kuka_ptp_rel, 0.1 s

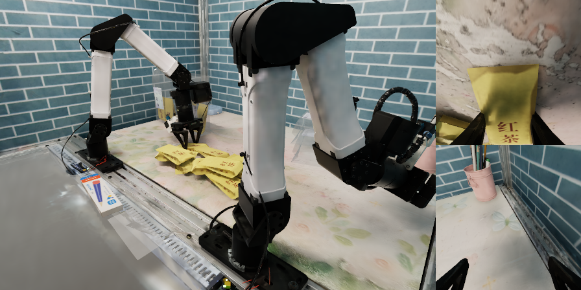R joints -32 86 22 42 -15 0, 347 -468 96, 89 -26 -37, -31 -95 -10, 92. L joints -22 101 58 -43 10 -116, 272 161 19, 0 -19 -98, 100 5 -1, 51. Camera -292 -502 377, 67 63 -39, 68 -73 0

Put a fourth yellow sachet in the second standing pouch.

L: PTP_REL {A1 0.81, A2 -1.90, A3 -0.89, A4 -0.01, A5 0.02, A6 0.11}
L: GRIP(38.4)
